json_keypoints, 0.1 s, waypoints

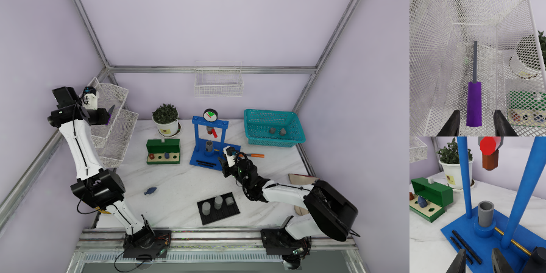R 327 -36 158, 81 52 -26, 54 -84 0, 29. L 427 503 348, 74 7 -67, 8 -100 -3, 35. Camera -117 57 869, 63 -1 -77, -1 -100 0
{"right": {"points": [229.3, -98.7, 189.6, 313.6, -15.6, 157.9, 340.1, -56.9, 158.1]}, "left": {"points": [337.7, 493.6, 427.5, 428.9, 475.1, 346.8, 424.7, 530.1, 348.4]}}

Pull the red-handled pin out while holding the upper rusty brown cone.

{"right": {"points": [229.1, -99.4, 189.8, 313.3, -16.3, 158.2, 339.5, -56.9, 158.4]}, "left": {"points": [319.9, 481.9, 455.6, 420.3, 464.1, 386.4, 415.9, 520.0, 388.4]}}
